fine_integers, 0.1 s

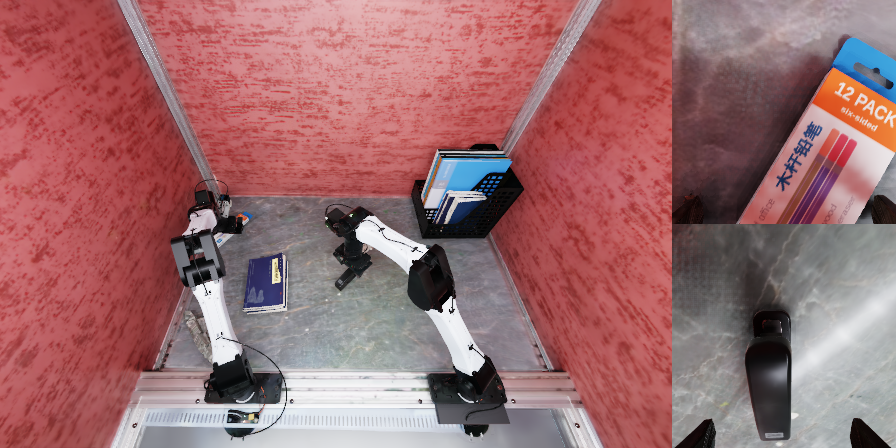R 342 2 77, -3 -1 -100, -70 -71 3, 69. L 564 482 15, 49 -2 -87, -3 -100 0, 89. Camera -119 62 883, 63 -1 -78, 0 -100 1
34240,192,7714,28865,-11766,-428,6872,56370,48241,1452,30312,-479,7909,8896

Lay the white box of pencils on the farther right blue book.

33579,-1381,12673,29243,-11790,-110,6984,56032,48054,1355,30284,-585,7678,8590
